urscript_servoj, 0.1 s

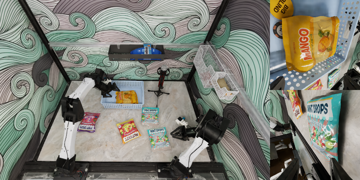R joints -41 115 57 -82 -43 -60, 195 -322 72, 1 89 -46, -2 -46 -89, 45. L joints -13 140 132 -65 39 -26, 497 91 129, 8 -66 -75, 10 -74 66, 85. Camera -118 -74 912, 64 1 -77, 1 -100 0
servoj([-0.7142, 2.0138, 0.9950, -1.4380, -0.7558, -1.0494]) # right
rq_move(129) # right
servoj([-0.2212, 2.4432, 2.2986, -1.1368, 0.6757, -0.4471]) # left
rq_move(17) # left

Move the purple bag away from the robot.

rq_move(133) # right
servoj([-0.1578, 2.2907, 2.1377, -1.1913, 0.7238, -0.3421]) # left
rq_move(35) # left
